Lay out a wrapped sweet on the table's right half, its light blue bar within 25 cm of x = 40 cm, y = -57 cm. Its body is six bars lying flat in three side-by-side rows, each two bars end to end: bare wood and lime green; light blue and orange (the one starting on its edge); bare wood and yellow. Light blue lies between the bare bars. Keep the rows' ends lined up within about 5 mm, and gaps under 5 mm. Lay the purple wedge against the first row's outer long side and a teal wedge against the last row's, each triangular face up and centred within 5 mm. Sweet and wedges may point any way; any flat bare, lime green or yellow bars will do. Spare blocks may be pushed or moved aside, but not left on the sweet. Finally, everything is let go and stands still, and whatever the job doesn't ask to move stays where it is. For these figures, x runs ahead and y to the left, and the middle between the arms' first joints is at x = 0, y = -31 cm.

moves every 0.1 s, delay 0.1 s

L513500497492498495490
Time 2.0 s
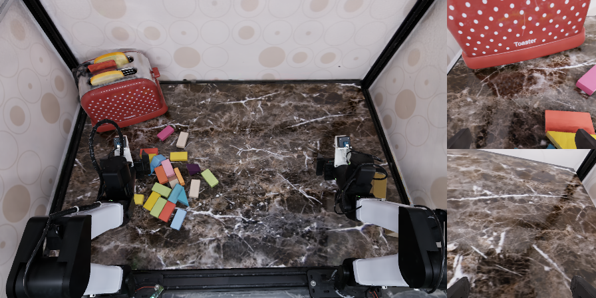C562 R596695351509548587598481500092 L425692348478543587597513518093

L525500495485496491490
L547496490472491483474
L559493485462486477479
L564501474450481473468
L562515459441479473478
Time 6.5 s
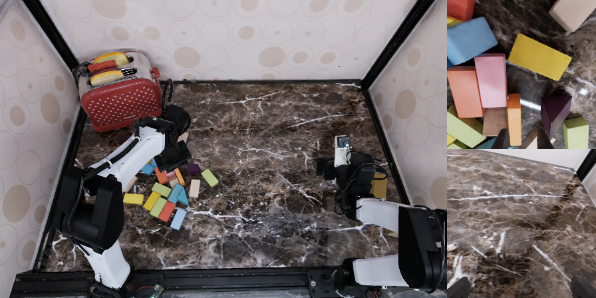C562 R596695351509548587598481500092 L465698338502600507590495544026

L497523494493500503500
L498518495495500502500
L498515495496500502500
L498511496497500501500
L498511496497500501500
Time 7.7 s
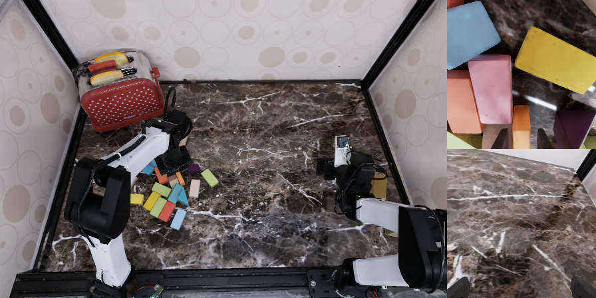C562 R596695351509548587598481500092 L464704336500600500590500544026

hold
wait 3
L500500500500500500482
L500500500500500500482
L501486503504500499492
L502472506509500497495
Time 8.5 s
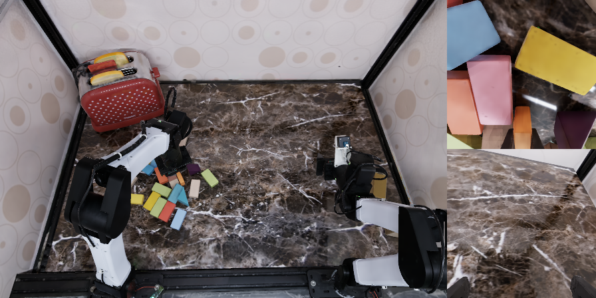C562 R596695351509548587598481500092 L464704336500600500590500544013

L503448506509500497495
L503425506508500497495
L511429499508508503490
L518444487507515509490
L527470464506528522490
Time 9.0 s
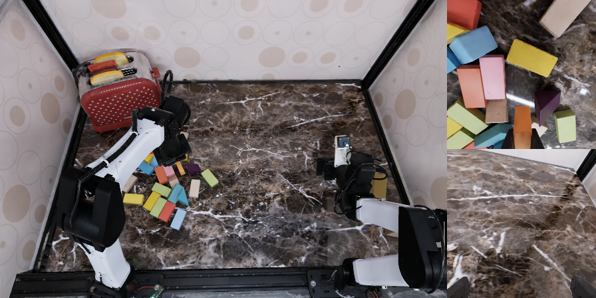C562 R596695351509548587598481500092 L467689339501600509591495542013

L535484455507538531490
L536488456511543536490
L531488459514545537490
L527486465516544538490
L528487468517545538490
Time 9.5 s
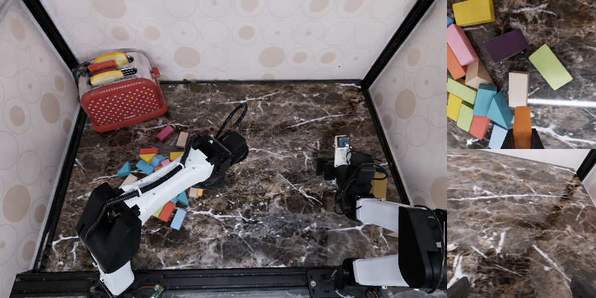C562 R596695351509548587598481500092 L487687320475594522595528490013

L526493472517545539490
L525500475517545541490
L512513485512531533490
L503521495508517526490
L494528504505507518490
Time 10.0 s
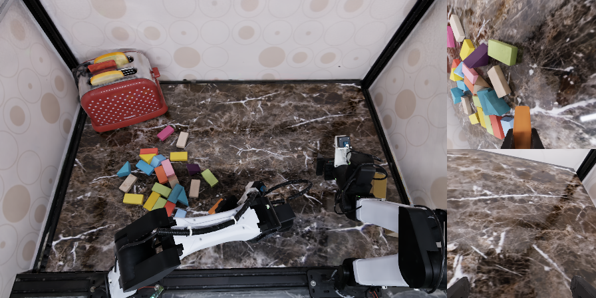C562 R596695351509548587598481500092 L502692304460575553557565450013

L491532508504503514490
L493525506503502509490
L497517506503502506490
L500505507504501503490
L501499506504501501490
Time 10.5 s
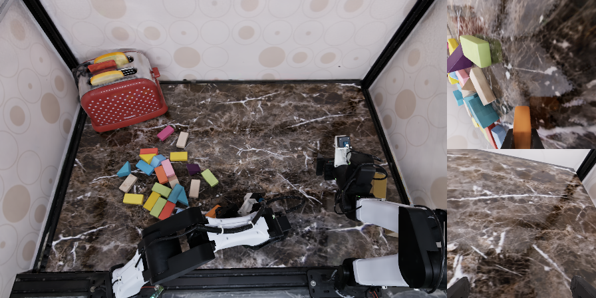C562 R596695351509548587598481500092 L499705304451568554544573448013

L501499505503501501490
L501499504
L501499504
L501499504
L501499503
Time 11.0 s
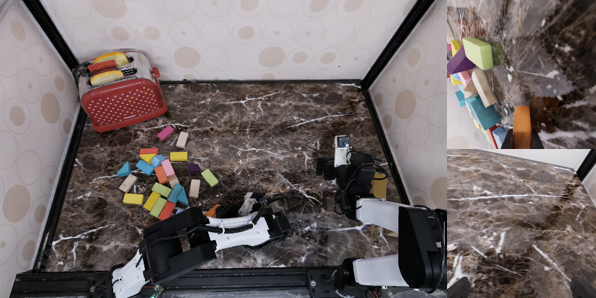C562 R596695351509548587598481500092 L499705305450567555543574449013

L501499502
L501498502
L501498501
hold
hold
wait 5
